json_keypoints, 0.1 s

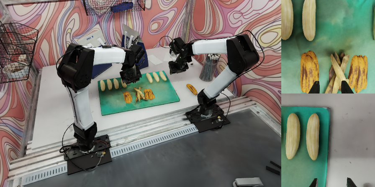R 280 -256 95, 47 -3 -88, -5 -100 0, 39. L 259 14 108, 39 -16 -91, -5 -99 16, 30. Camera -475 210 709, 70 -23 -67, -32 -95 -1
{"right": {"points": [223.7, -252.9, 200.8, 281.7, -226.9, 94.8, 278.5, -285.5, 95.0]}, "left": {"points": [211.9, 33.8, 216.4, 257.4, -10.6, 111.7, 259.7, 38.9, 103.7]}}

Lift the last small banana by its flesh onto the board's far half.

{"right": {"points": [187.9, -280.4, 202.9, 240.3, -249.8, 95.1, 241.1, -309.6, 95.1]}, "left": {"points": [233.1, 28.9, 229.0, 257.6, -24.0, 121.1, 260.0, 25.4, 109.4]}}
